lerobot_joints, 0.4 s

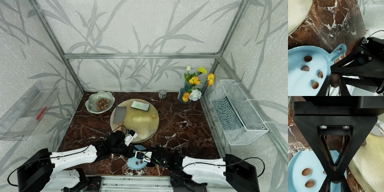R joints 66 57 12 14 6 -23, 135 -41 96, 44 74 -51, 88 -26 39, 19. L joints -53 76 32 2 25 -39, 137 -18 106, 2 -79 -61, -47 -55 70, 15. Camera -112 -62 888, 67 -1 -75, -3 -100 -2
{"right_j1.pos": 65.9, "right_j2.pos": 56.8, "right_j3.pos": 11.5, "right_j4.pos": 14.2, "right_j5.pos": 6.0, "right_j6.pos": -23.3, "right_grip.pos": 19, "left_j1.pos": -53.4, "left_j2.pos": 76.2, "left_j3.pos": 32.4, "left_j4.pos": 2.3, "left_j5.pos": 25.0, "left_j6.pos": -39.4, "left_grip.pos": 16}

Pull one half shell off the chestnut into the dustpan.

{"right_j1.pos": 66.0, "right_j2.pos": 57.4, "right_j3.pos": 11.2, "right_j4.pos": 13.1, "right_j5.pos": 7.0, "right_j6.pos": -23.2, "right_grip.pos": 6, "left_j1.pos": -49.5, "left_j2.pos": 68.6, "left_j3.pos": 31.9, "left_j4.pos": -7.0, "left_j5.pos": 28.1, "left_j6.pos": -36.4, "left_grip.pos": 0}
